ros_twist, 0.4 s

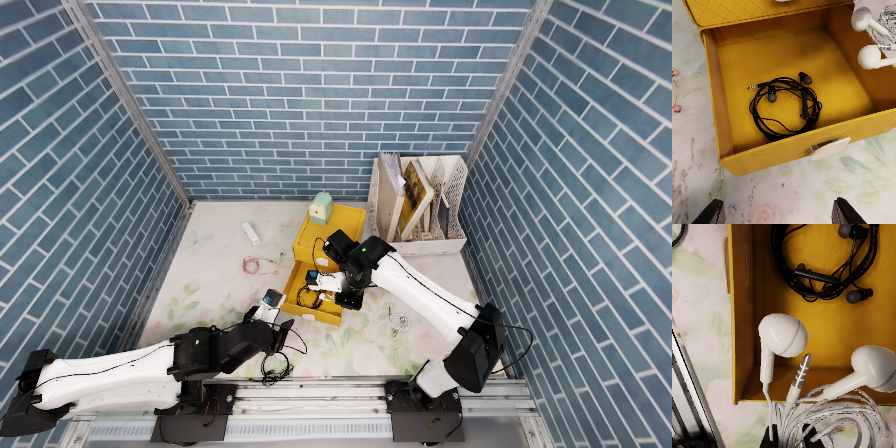R 202 -91 186, 3 18 -98, 98 -22 -1, 14. L 158 77 177, 68 -42 -60, -53 -85 0, 58. Camera -117 -51 891, 64 -2 -77, -1 -100 2

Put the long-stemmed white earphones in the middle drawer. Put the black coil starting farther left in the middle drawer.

right_twist: {linear: {x: 0.075, y: 0.094, z: -0.025}, angular: {x: -0.23, y: 0.10, z: -0.20}}
right_gripper: {position: 0.000}
left_twist: {linear: {x: -0.043, y: -0.088, z: -0.081}, angular: {x: -0.13, y: -0.29, z: 0.24}}
left_gripper: {position: 0.058}
